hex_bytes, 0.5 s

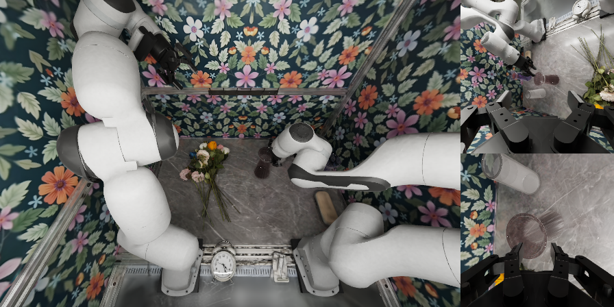R 205 655 486, -5 92 40, 16 40 -90, 42. L -158 312 583, 64 70 -30, -74 68 0, 85. Camera 916, 0 79 61, 100 0 0

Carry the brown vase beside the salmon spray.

8298669A381080A821802800800800800800800003
